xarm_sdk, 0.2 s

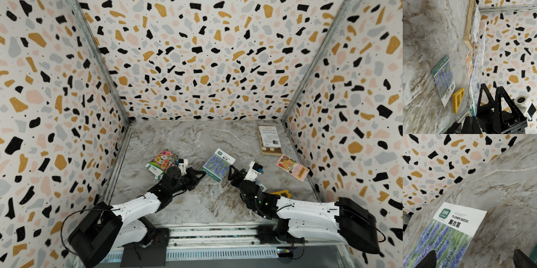R 254 -120 170, 95 14 -27, -5 -81 -59, 72. L 237 45 166, 50 -82 -28, 14 -24 96, 0. Camera -132 77 902, 64 -3 -76, -3 -100 2
right.set_servo_cartesian([254.0, -119.6, 170.0, -114.3, -49.8, -62.9])
right.set_gripper_position(643)
left.set_servo_cartesian([237.4, 45.2, 166.2, 106.3, -0.4, 31.0])
left.set_gripper_position(4)

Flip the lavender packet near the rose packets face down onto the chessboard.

right.set_servo_cartesian([252.2, -63.3, 202.8, -100.2, -19.0, -78.6])
right.set_gripper_position(642)
left.set_servo_cartesian([315.7, 66.9, 201.1, 102.8, 0.7, 55.0])
left.set_gripper_position(0)
